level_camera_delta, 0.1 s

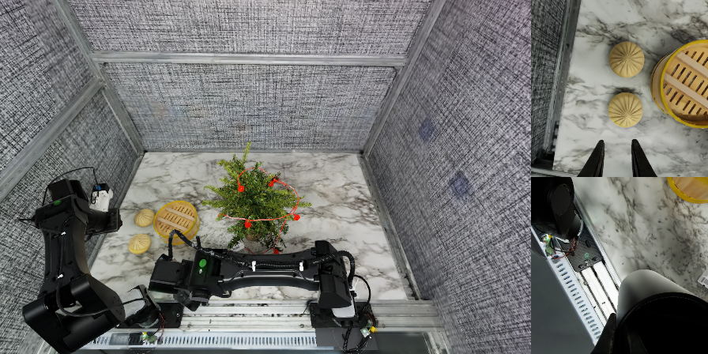R -191 696 179, -33 93 16, 47 1 88, 7. L -481 683 365, -7 92 39, 98 -1 20, 25. Camera 860, 1 77 64, 100 -1 0

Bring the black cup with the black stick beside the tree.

R472515530502500500493 L500500500500500500501
